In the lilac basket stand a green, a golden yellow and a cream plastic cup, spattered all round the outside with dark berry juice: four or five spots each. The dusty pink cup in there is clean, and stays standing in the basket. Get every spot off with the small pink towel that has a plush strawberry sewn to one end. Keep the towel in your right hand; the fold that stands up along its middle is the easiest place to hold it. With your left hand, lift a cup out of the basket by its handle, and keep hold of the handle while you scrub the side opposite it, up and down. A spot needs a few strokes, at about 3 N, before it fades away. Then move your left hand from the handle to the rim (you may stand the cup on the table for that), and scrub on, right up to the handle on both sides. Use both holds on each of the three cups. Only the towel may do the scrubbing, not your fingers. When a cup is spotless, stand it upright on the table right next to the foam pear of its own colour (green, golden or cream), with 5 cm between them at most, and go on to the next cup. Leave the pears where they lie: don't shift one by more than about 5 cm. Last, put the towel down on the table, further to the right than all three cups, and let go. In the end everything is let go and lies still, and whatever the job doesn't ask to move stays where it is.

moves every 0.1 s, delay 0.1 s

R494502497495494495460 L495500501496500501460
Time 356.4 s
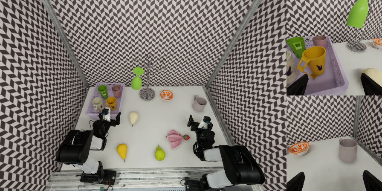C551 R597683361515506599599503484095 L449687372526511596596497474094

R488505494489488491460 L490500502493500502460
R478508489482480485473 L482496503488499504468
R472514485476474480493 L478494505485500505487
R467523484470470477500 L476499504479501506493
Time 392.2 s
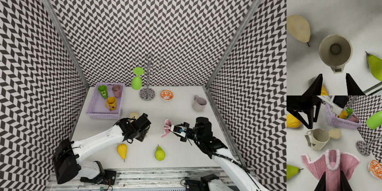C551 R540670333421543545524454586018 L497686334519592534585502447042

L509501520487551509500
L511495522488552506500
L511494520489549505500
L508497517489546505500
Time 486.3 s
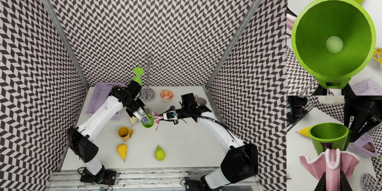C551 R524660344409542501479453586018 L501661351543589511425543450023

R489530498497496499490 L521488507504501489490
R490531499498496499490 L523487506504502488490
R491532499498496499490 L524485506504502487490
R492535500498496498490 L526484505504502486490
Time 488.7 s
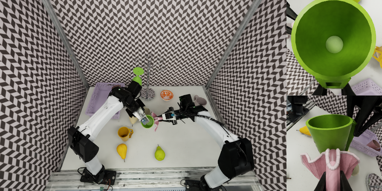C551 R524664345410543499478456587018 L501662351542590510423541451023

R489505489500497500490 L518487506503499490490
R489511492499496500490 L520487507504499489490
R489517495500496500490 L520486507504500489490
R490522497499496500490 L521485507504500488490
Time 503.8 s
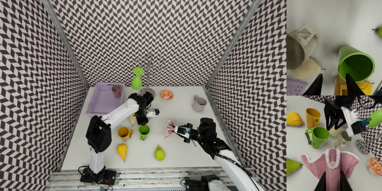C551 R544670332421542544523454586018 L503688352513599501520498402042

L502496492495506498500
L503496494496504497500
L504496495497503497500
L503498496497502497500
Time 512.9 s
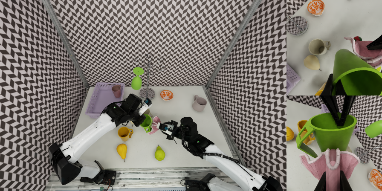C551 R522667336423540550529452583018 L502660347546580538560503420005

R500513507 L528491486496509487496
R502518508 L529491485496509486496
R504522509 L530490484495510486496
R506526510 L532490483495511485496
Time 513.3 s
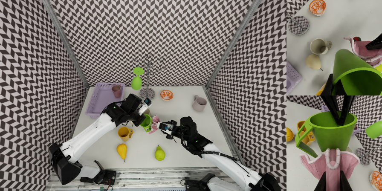C551 R522668338421538549529452583018 L501660347545580540561505421005

R508528510 L533489482495511484496
R509530511 L534489481494512484496
R508513500499502497490 L521494488496507490496
R506495490498504496490 L508500494497503496496
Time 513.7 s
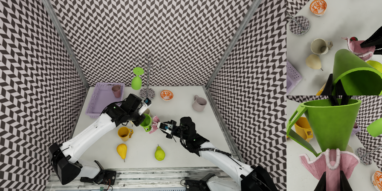C551 R523673340421537549529453583018 L501660347545580540562505421005

R502480484499503497490 L510499493497503495496
R497471483 L510499494498503495496
R495480491501500500490 L517496492497505492496
R495494498 L523493489497507489496
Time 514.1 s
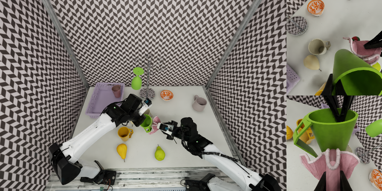C551 R523668337423539550529452583018 L502660346547580538560503420005

R497504503 L525492488497508488496
R498508505501499501490 L527491487496509488496
R500514508 L528491486496509487496
R502519509 L529491486496509486496
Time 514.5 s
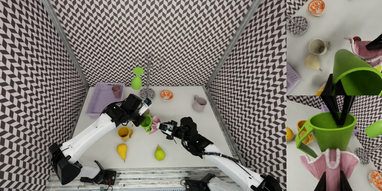C551 R522667337423539550529452583018 L501660347546580539561504421005

R505524510 L531490484495510485496
R508528510 L533490483495511485496
R509531510 L534489482494512484496
R511535510499502497490 L535488481494512483496
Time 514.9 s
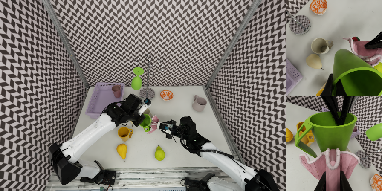C551 R521669339419535548528451583018 L500660348544580541562506422005

R519524498496505495490 L522494488496508489496
R526509486495506494490 L508500495497503496496
R526495479498507496490 L504502494495493494496
R525491476501508498490 L499504495492483491496
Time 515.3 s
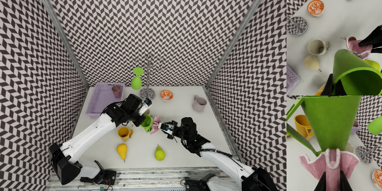C551 R525672339421537550529452583018 L502660346547580538560502420005

R519503479500509498490 L496506494489475489496
R515513483497510498490 L495507495488470488496
R509516489496507498490 L497505499491477490496
R508514495496505499490 L499504502495484493496
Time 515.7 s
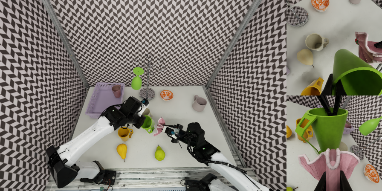C551 R529667333424534556535449578018 L501660343547579539574489433005

R507512499497504499490 L500504505498490496496
R506512498497503499490 L500504504499494498496
R506512498497503499490 L500504503500496499496
R506512498498502499490 L500504503500497499496
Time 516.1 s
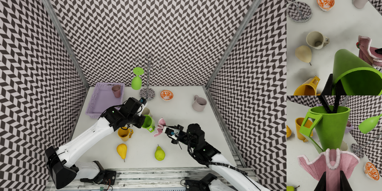C551 R530668333426535557536449578018 L501660344546578541579484441005

R505509498 L500504502
R503503499 L500502502
R502498500
R501498501
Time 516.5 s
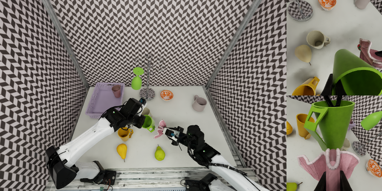C551 R531671332427537557537451579018 L501662344546578542580484443005

hold
hold
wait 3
R502503494504505504490 L498502496494488495496
R505506488508510508490 L497504493489475490496
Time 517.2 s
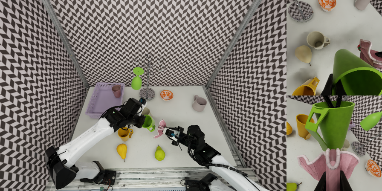C551 R531671332427536558537450578018 L501661344546578543581483443005

R503503486508513509490 L497505490485464486496
R497491491508513510490 L498504489483458484496
R492481500508514510490 L498504491482455482496
R492483502507515509490 L497505492481453482496
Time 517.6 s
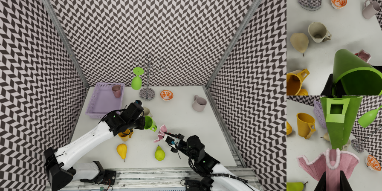C551 R531675326430529565546449573018 L501663340543578545590467472005

R487488508505516508490 L497505492481452483496
R481490516505517507490 L498505491480451483496
R484488516505517507490 L498506491480451484496
R488483512506517508490 L499505492479451484496
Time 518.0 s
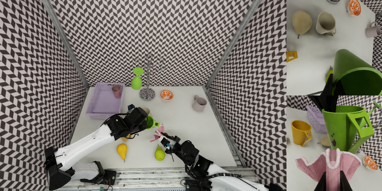C551 R525675325436525573555449566018 L501664336538579549584449518005

R491470514508513510490 L499503497485463490496
R489466520508510510490 L497503500491476495496
R488468522507506510490 L504506491491492498496
R487468519507503510490 L513510480489504499496
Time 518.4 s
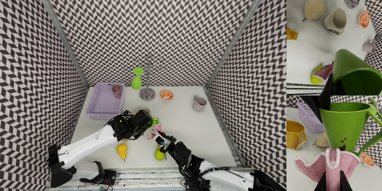C551 R521674329443522579563449559018 L502665334533581549565443550005

R491473515507501510490 L516510478489508499496
R493476515507501510490 L518510476488510499496
R496481517507501509490 L519510475488512499496
R498485517507501509490 L520510473487513498496
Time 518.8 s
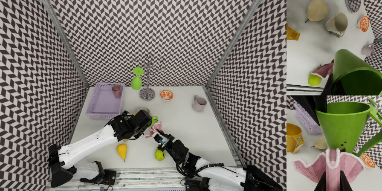C551 R520675331443520580564449558018 L501665335530580552562443553005

R500489517507501508490 L522510470486514497496
R502493517507501507490 L523510468485515497496
R503496517506501506490 L524511466485516497496
R505499518506502505490 L525511465484517496496
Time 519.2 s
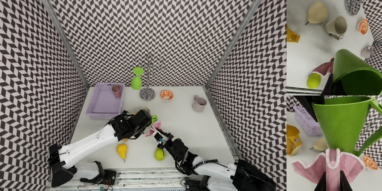C551 R520677334442517579565451558018 L501665336528580553561442554005

R504490505503503501490 L513506478490510499496
R503480491501504498490 L501502491495503502496
R499467486501504499490 L502503489495504502496
R495459486502504500490 L502504489495505503496
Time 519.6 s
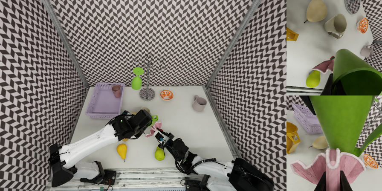C551 R521677334442517580565451558018 L502665335530580552561442554005

R492469498502503502490 L508506482492508502496
R492480506502502503490 L514508475489512500496
R494489511503501504490 L516509473489513500496
R495492513503500504490 L518510471488515499496
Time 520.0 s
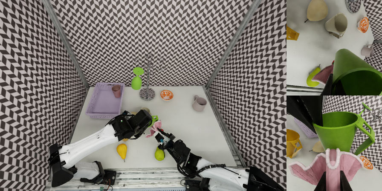C551 R520671331443516581566450556018 L501665335530580552561442554005

R497496514503500504490 L520509470487515498496
R501501515503501503490 L522509469486516497496
R503506516503501503490 L524509467486517497496
R506511516503502502490 L526509465485518496496
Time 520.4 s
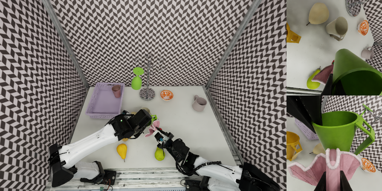C551 R519672333442513580567452557018 L500665336527580553561443555005

R505512516503501501490 L527510464485518496496
R503511514 L527509463485518496496
R500499500500500498490 L515505478491511499496
R499490486498501495490 L504500492497504501496
